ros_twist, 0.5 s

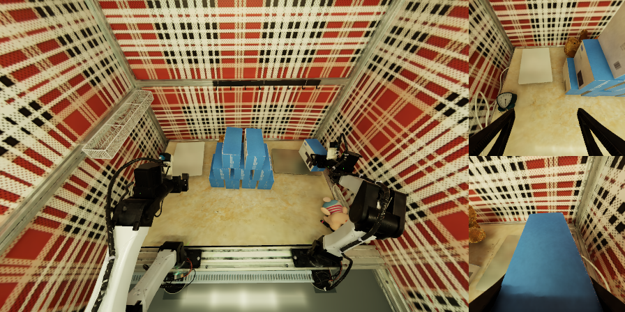R 475 -443 153, 91 7 -41, 4 -100 -8, 81. L 263 298 284, 78 -1 -62, -1 -100 0, 92. Camera -50 53 799, 63 0 -77, -1 -100 -1

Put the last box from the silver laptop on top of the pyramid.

right_twist: {linear: {x: -0.042, y: 0.012, z: 0.125}, angular: {x: 0.01, y: 0.03, z: -0.01}}
right_gripper: {position: 0.077}
left_twist: {linear: {x: 0.000, y: 0.000, z: 0.000}, angular: {x: 0.00, y: 0.00, z: 0.00}}
left_gripper: {position: 0.092}
